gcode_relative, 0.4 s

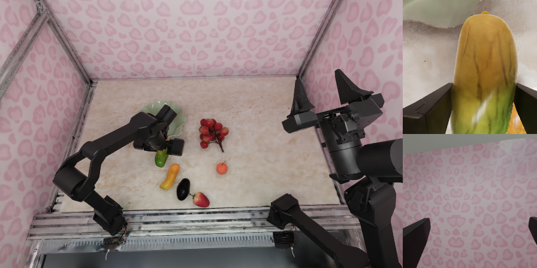R 157 -263 570, 90 23 38, 25 -97 0, 86. L 258 131 94, 15 -4 -99, -22 -98 1, 44. Camera -170 -14 901, 53 -1 -85, -3 -100 0

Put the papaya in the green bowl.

T2 G91 G1 X-4.2 Y0.0 Z13.8 A0.0 B0.0 C0.0 S26.3
